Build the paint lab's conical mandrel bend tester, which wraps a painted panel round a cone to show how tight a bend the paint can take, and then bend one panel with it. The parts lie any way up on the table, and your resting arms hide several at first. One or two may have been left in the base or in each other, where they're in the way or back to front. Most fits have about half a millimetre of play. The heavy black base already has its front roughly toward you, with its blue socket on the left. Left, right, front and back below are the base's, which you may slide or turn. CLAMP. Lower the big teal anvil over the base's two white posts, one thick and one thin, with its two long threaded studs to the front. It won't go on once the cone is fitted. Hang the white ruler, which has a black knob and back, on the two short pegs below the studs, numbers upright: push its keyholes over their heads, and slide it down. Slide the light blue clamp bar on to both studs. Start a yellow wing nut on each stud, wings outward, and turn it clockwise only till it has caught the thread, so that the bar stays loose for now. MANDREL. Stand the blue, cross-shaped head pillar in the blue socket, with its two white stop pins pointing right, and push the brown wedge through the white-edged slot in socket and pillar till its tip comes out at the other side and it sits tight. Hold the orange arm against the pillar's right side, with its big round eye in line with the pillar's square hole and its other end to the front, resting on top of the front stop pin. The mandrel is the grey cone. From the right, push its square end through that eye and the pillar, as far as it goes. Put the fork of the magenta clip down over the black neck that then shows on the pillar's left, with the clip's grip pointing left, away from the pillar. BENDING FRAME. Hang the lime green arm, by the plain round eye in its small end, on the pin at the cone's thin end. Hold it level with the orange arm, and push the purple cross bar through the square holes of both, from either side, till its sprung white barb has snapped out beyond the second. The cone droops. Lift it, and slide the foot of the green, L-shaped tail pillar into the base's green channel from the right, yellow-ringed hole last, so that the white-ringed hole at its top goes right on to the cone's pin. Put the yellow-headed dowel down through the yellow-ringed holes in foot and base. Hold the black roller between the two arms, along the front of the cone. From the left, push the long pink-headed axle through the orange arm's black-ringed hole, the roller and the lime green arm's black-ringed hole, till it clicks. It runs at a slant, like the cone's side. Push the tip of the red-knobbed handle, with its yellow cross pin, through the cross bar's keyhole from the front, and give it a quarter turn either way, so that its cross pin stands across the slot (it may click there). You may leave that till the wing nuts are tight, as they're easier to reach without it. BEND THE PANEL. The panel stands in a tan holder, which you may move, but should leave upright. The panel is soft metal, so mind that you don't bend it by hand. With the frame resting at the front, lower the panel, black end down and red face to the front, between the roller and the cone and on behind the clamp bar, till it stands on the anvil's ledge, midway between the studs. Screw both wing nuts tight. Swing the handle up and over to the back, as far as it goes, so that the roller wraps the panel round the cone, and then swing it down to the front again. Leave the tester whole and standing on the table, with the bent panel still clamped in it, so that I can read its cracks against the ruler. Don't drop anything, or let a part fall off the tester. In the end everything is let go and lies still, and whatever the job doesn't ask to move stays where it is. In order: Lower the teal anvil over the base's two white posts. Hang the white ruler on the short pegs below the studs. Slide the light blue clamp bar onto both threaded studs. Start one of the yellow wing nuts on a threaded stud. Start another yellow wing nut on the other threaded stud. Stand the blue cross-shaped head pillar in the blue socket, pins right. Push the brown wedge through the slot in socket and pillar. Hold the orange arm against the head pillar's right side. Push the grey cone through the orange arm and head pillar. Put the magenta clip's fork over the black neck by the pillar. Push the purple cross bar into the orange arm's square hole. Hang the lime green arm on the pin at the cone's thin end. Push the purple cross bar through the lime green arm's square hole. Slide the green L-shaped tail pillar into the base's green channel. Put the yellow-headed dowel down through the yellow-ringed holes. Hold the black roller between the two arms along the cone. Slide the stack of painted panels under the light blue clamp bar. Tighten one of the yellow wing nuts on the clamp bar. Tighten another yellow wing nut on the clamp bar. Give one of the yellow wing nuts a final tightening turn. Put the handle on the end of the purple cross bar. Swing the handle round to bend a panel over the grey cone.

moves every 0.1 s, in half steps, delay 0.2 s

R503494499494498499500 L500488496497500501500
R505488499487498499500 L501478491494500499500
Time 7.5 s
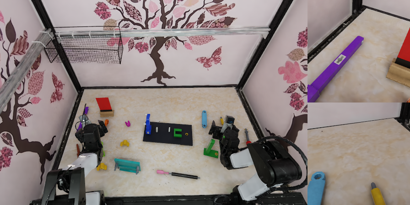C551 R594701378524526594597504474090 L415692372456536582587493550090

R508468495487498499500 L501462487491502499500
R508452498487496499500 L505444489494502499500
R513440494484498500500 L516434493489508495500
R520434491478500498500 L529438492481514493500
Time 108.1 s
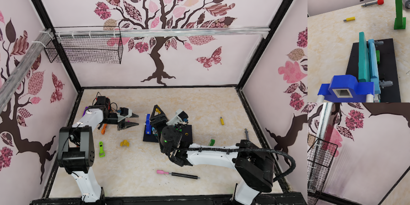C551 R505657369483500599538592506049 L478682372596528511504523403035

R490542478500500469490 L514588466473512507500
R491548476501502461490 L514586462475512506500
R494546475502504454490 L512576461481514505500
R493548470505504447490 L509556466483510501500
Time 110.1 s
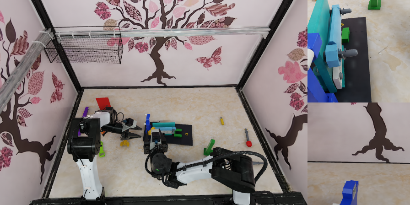C551 R500675352494500600600501506049 L481701365595533497493509401035

R503544499503504441490 L501498503
R503542502503506441490 L500498504
R505538503502506443490 L500498504
R505538503502506443490 L501498503
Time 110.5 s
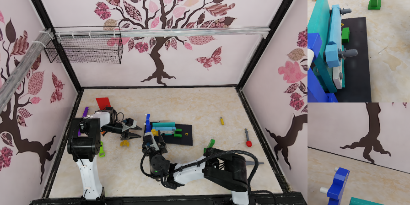C551 R499680352496499600596473503049 L481701365595533497493509401035

R503536502502504443490
R503536502501504444490
R502536504501504444490
R504536505501504444490
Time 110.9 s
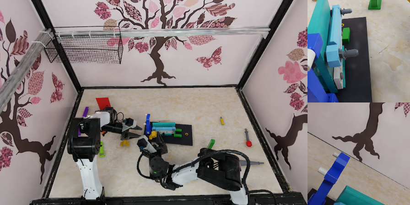C551 R499685352498498600584446501049 L481701366594533497493510401035

R504536505501506444490
R505534508501506444490
R505532508502506447490
R506532509502506447490
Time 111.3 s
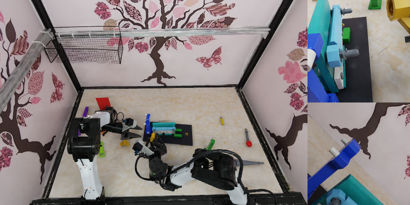C551 R499690352498498600566424499049 L481701366594533497493510401035

R506532506502506447490
R506532506500506446490
R506532506500504446490
R505530508501504444490
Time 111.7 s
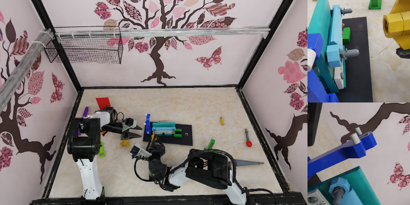C551 R499694353500497600542409497049 L481701366594533497493510401035

R505532508501504444490
R505530508501504456490
R507526507499504471490
R506518513499502486490
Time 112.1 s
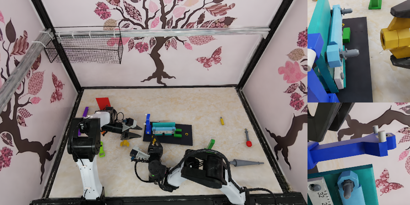C551 R499698354500496600516401496049 L481701366594533497493510401035

R506512518500502493490
R504512521
R502512520
R500512516
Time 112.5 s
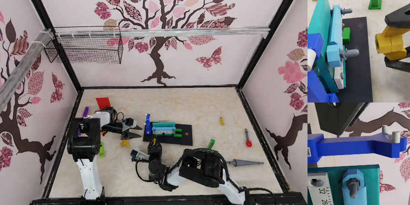C551 R500699355501496600506400496049 L481701366594533497493510401035

R498512511
R498512508
R498512503
R498514503
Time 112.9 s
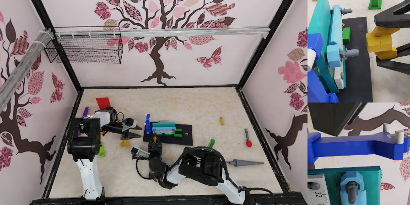C551 R500699358502496600506400496049 L481701366594533497493510401035

R498514503
R498514503
R499510502
R499506502
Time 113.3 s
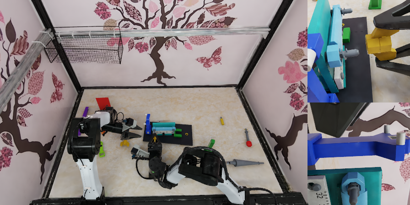C551 R500700358502496600505400496049 L481701366594533497493510401035

hold
hold
hold
hold
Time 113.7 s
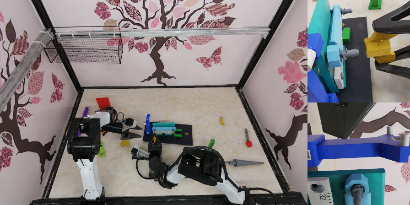C551 R500701358501496600506400496049 L481701366594533497493510401035

R499504506
R495504511498498499490
R495502511
R496500507
